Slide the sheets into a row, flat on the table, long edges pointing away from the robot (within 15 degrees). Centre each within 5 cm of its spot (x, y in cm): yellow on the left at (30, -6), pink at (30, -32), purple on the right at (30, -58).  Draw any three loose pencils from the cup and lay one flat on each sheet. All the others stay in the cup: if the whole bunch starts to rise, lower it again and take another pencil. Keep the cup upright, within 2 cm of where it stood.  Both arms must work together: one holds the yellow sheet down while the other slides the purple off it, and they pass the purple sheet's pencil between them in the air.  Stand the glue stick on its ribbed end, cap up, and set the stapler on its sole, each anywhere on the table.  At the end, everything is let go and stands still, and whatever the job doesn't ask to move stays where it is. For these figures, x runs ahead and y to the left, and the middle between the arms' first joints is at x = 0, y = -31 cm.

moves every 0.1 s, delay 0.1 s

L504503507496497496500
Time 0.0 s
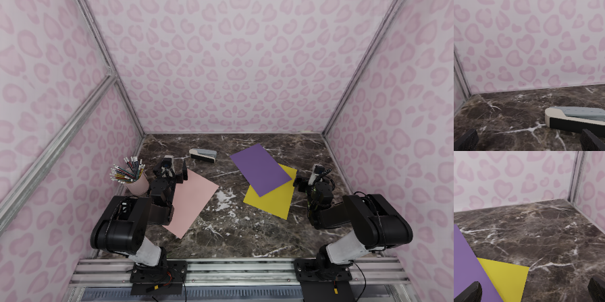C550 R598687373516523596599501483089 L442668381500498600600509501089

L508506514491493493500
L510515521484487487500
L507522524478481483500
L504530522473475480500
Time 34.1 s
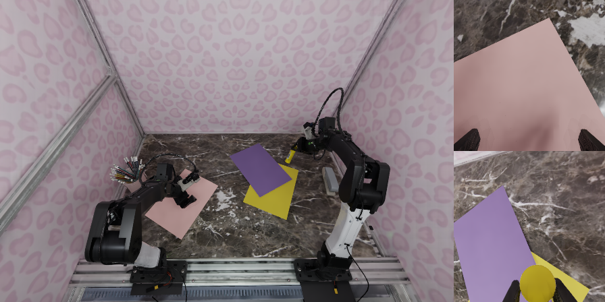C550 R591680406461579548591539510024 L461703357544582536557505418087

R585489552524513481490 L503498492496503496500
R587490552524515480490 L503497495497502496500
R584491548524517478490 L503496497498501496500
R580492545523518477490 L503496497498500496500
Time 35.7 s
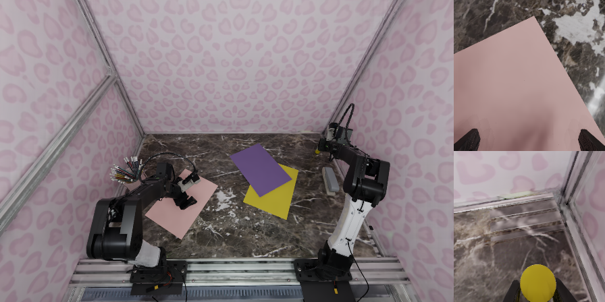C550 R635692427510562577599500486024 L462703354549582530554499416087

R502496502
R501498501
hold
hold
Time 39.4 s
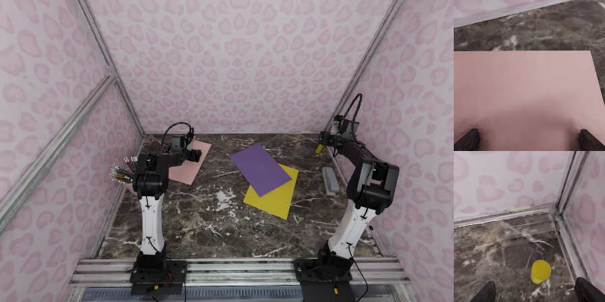C550 R633677423512560579599499485065 L453711429524565572595499470087

R499506500 L466557504483482503500
R499506500 L466557505484482503500
R500506499 L468557502484484503500
R500506499 L471553502486486503500
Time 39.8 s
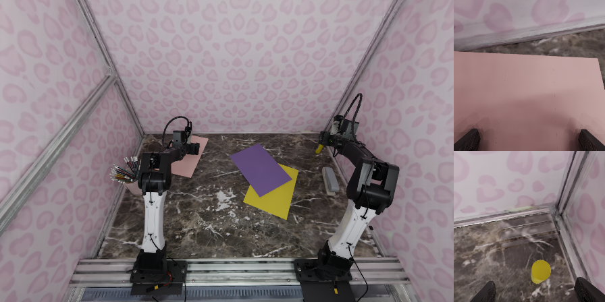C550 R633677423512560579599499485065 L448710441515563576598499481087

R500506500 L473550501488487502500
R499506500 L477540499491489502500
R500506499 L480531496493491502500
R500506499 L483521493495493502500
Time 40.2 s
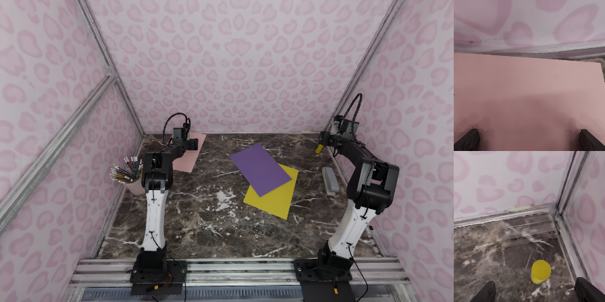C550 R633677423512560579599499485065 L445710448511561579599499488087

R500505500 L483511496497494502500
R499503501 L484499497498494502500
R500502501 L484490498498494502500
L484482499498494502500
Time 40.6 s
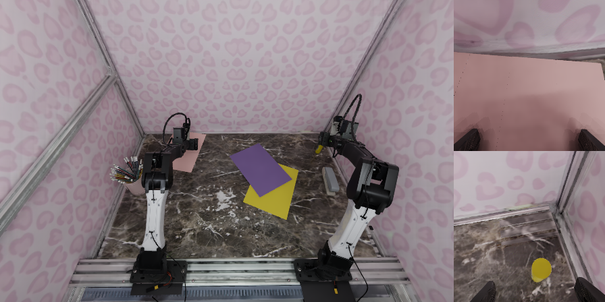C550 R632678423512560579599499485065 L445710448510561579599499488087

L484482499499494502500
L486477500501495502500
L488472501502495502500
L489468502503496502500
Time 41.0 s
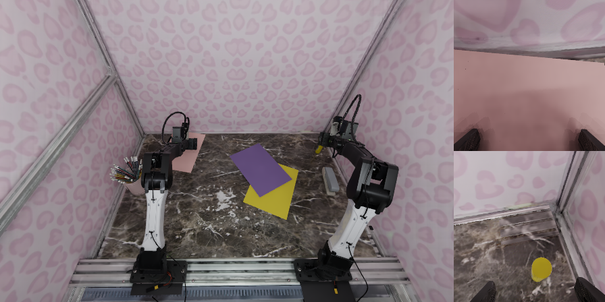C550 R632678423512561579599500485065 L444710447509563577599499490087

L490465504504496502500
L490463505505496502500
L491459507507497502500
L491457508508497502500
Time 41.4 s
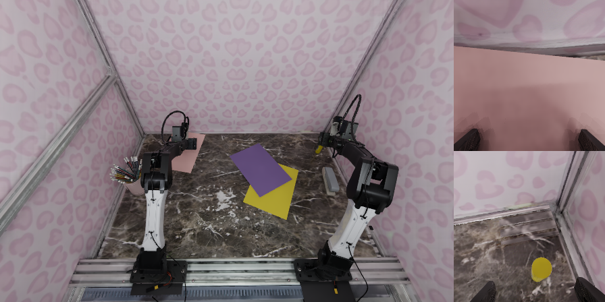C550 R632678423512561579599500485065 L443710447508565576600498491087

L491456508508497502500
L492458508508497502500
L492462507507497502500
L492465507507497502500
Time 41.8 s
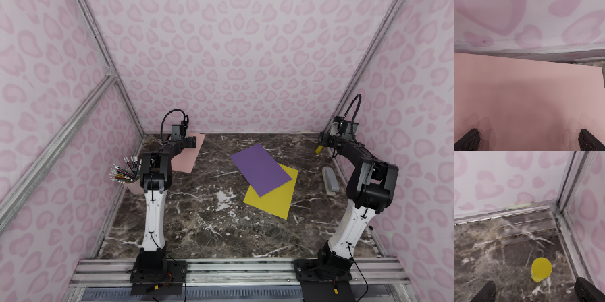C550 R632678423512561578599500485065 L443707447508564576600499491087

L492467506507497502500
L492467506507497502500
L492467506507497502500
L493470506506498501500
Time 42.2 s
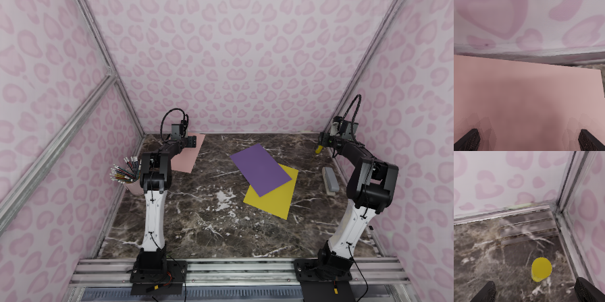C550 R632678423512561578599500485065 L442705447507563577600499492087

L495479505504498501500
L497492503
L499503500
L501507499
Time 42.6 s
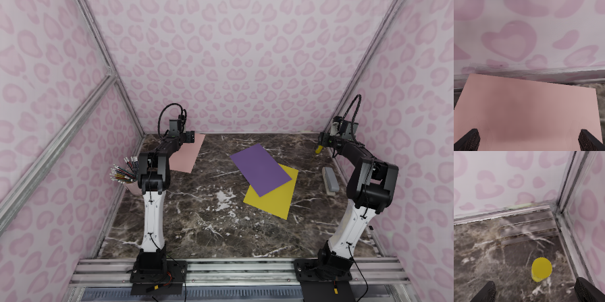C550 R632678423512561579599500485065 L440697449504559581600501494087

L501507499
L502507499
L502506499
L501506499
L501506499
L501506499
L501506499
L501506499
R487507485493499502500 L516505492498498499500
R475513470486497504500 L531505485496495498500
R460520449478496506500 L550505475495492498500
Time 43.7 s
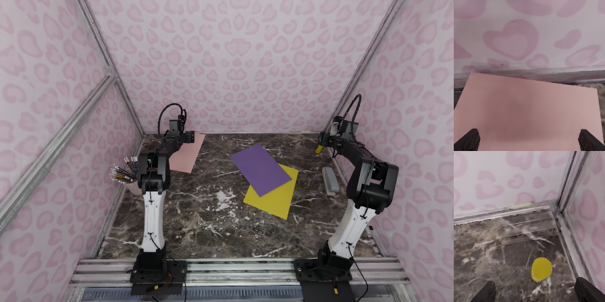C550 R632679422511562578599500486065 L441698448503560580600500496087

R447520433473495507500 L568494470497491498500
R441512428475495505500 L576482468499492499494
R443508428477496504500 L573476469501491499494
R446512427479498503500 L566481469501491500493
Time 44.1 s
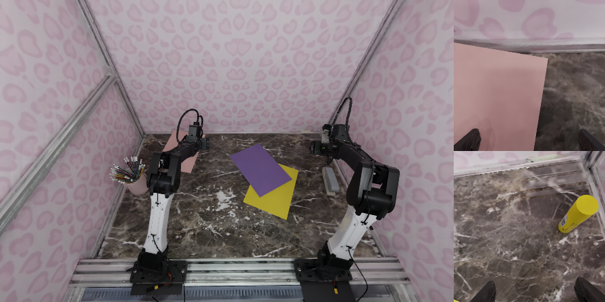C550 R616685407502578562600504493065 L464702439501565576600499499084

R449516427479500502500 L562489467500490501500
R449519426480501500500 L561496465499491502495
R450519427482502499500 L561498463499491503500
R451518427483503499500 L563497464500492503500
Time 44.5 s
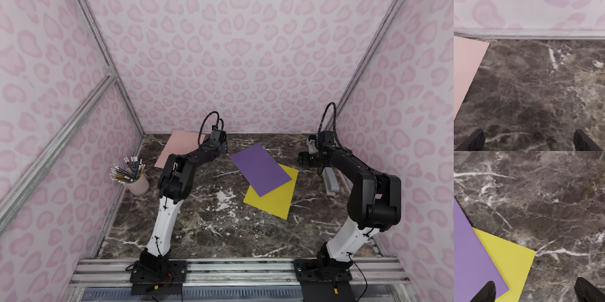C550 R597689388496588547600505498065 L489700429498565576600500503077

R454518427484504498500 L564496467501492503500
R455519429485503497500 L565498472502493503500
R456520429486503496500 L564509472501493504500
R461522435486501495500 L558521473500495505500
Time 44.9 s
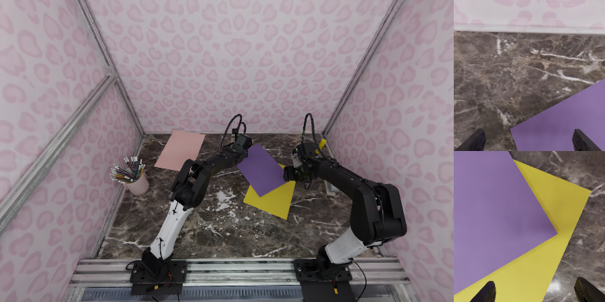C550 R578694368494594534600505502065 L515694420497562579600498505076

R467522441487499494500 L552526475501496505500
R483518458489501494500 L529524482500497505500
R497514470491502494500 L510520490500496505500
R508509481494504494500 L495513496499496505500
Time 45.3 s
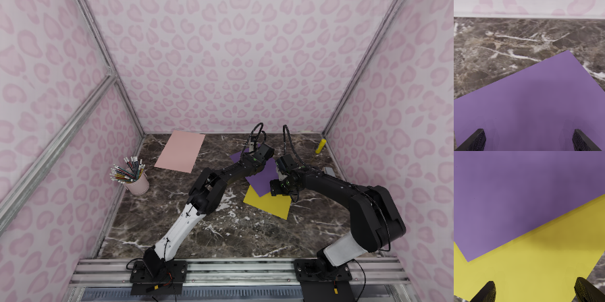C550 R563699354494597524600504508065 L534699412498561580600499503076

R512509485494504494500 L490509502500496504500
R513508486495503494500 L491508502500497503500
R512507486495502495500 L492509501500497503500
R512506486496502495500 L492509501500497503500
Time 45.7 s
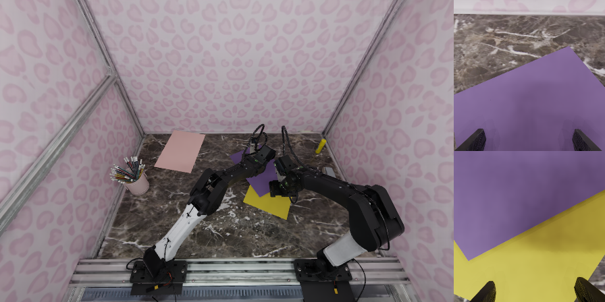C550 R563700354495597523600504506065 L534699411497560580600499505076

R512505486496502495500 L492509501499497504500
R510505487496502496500 L493509501499498503500
R507502492498501497500 L495509501499498503500
R504499496 L497506500
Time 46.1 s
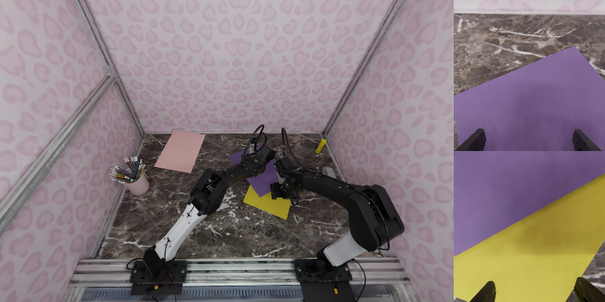C550 R565702351499598519600500504065 L533701412494560580600501507076

R502498499 L499502500
R500497501 L501498500
R499497501 L502496500
R499498501 L502497500
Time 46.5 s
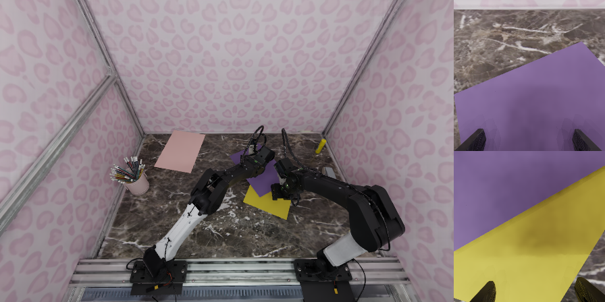C550 R566702350500598519600499504065 L532702412492561579600503508076

L501498500
hold
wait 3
R499511501 L501509499
R499523502 L502519499
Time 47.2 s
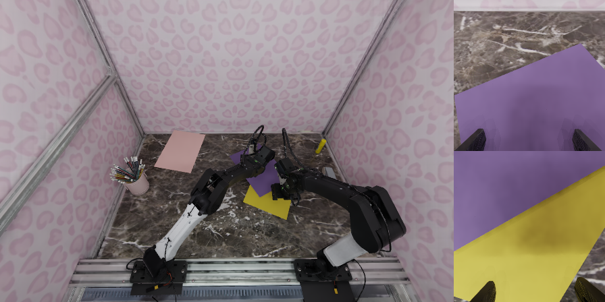C550 R566702350500598519600499504065 L532702412492560579600503508076

R499531502 L500532496498501501500
R498536503500501500500 L498544493495501503500
R497526505 L497552489492504505500
R496515508 L499552488491506505500
